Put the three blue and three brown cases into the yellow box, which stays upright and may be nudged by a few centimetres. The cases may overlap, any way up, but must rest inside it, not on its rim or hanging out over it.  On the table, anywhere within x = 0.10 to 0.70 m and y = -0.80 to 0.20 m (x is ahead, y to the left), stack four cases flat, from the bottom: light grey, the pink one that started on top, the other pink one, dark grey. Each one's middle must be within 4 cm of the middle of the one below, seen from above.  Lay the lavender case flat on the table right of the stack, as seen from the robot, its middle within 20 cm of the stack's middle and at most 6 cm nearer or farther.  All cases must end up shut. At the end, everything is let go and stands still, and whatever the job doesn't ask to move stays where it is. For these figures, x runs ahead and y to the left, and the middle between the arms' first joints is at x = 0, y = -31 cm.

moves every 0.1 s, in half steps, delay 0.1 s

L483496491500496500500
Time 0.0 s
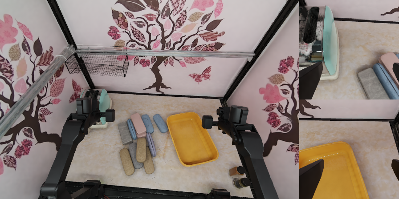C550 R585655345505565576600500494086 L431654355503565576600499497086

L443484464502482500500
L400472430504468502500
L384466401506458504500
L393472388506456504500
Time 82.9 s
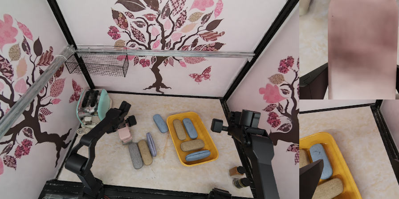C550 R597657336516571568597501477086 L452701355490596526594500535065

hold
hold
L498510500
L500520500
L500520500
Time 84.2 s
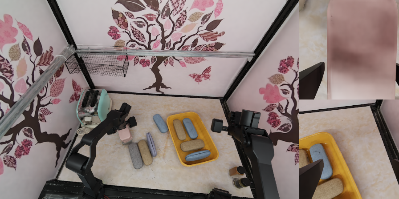C550 R597657336516571568597501477086 L452705356491596526593500536082

L500490500
L500476500
L500470498
L500470498
L500470498
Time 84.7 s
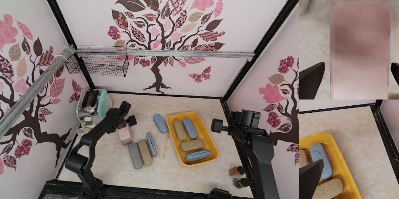C550 R597657336516571568597501477086 L452700356490596526593500536082

L500470500
L502470500
L500470498
L500470498
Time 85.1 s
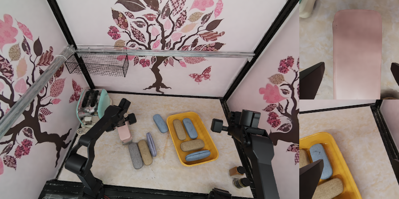C550 R597657336516571568597501477086 L452694356490596526593500536082

L500470498
L500470498500500500493
L500472498500500500493
L498482500
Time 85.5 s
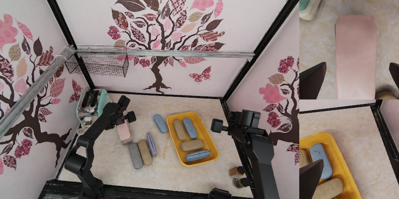C550 R597657336516571568597501477086 L452688356491596526593500536072

L500494500
hold
hold
hold
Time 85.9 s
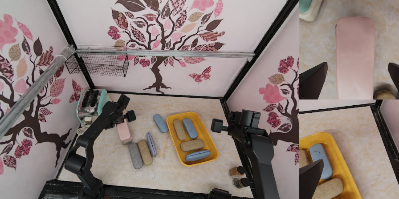C550 R597657336516571568597501477086 L452687356491596526593500536075

hold
L511506491
L537516465
L565532429
L578546400502498502500
L577554382504498502500
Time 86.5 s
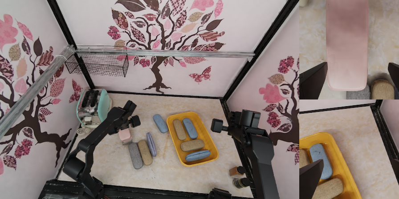C550 R597657336516571568597501477086 L463693343490596526593500536075

L562556375506500502500
L541552384508500501500
L521544406508500501500
L510526443
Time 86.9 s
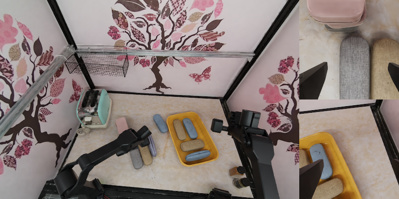C550 R597657336516571568597501477086 L473703320488594532593500536075

L500510478
L500502496
hold
hold
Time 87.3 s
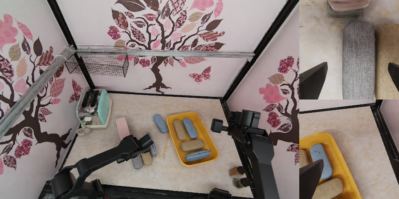C550 R597657336516571568597501477086 L473704317488594532593500536075

hold
L498510500
L498520498
L496524500
L496526500
L496524500
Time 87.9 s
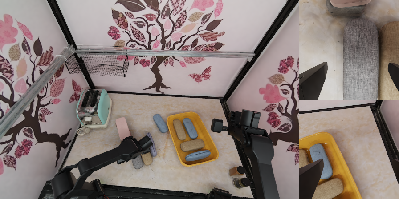C550 R597657336516571568597501477086 L472708317488594532593499536075

L498526498
L498524498
L498524500
L500518502
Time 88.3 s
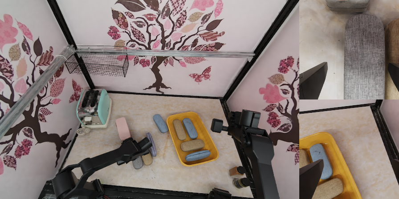C550 R597657336516571568597501477086 L472713317488594532593499536075

L500516500
L490512497
L481508493
L475510490
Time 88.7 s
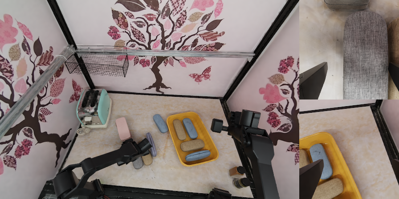C550 R597657336516571568597501477086 L471714317490594533593497536075

L473510488
L490508495
L506506500
L510512501
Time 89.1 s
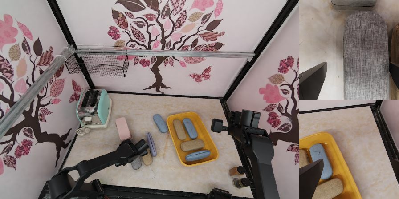C550 R597657336516571568597501477086 L470715316490593534593497535076

L506518502
L500524500
L496526496
L498520498
